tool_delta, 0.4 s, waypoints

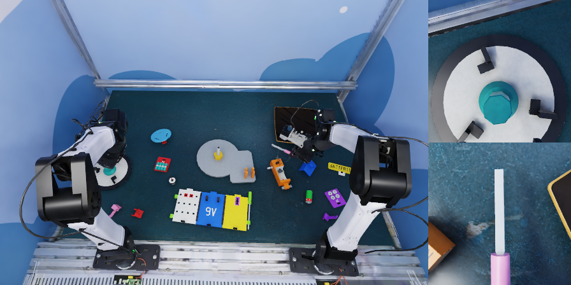R 309 803 498, -36 90 26, 55 -2 83, 12. L -389 753 440, -48 87 13, 27 1 96, 41. Camera 847, 0 82 57, 100 0 0

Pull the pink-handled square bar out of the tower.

R500499501501500501494 L501501498499500500501
